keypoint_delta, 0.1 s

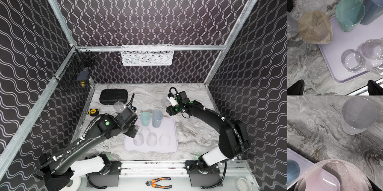R 202 757 489, -25 84 48, 88 -1 47, 73. L -91 659 305, 16 88 45, 89 7 -44, 89. Camera 881, -1 77 63, 100 1 0

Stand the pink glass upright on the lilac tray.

R506504474500501493488502496 L471499520496501508485493505
